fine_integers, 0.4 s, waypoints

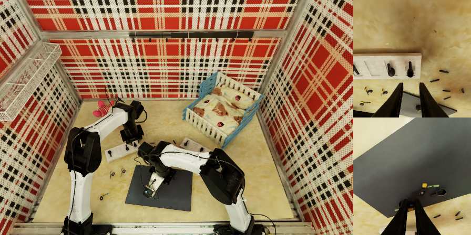R 211 4 48, 0 1 -100, 54 84 1, 13. L 401 160 60, 0 0 -100, 40 -92 0, 29. Camera -118 -56 885, 64 0 -77, 0 -100 0
21121,413,4814,-8841,-30145,-133,1282,40142,16006,5952,-30729,-6377,54,2946

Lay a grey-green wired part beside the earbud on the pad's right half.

21184,369,3733,-8545,-30264,167,778,40051,16044,5922,-30686,-6427,44,3018
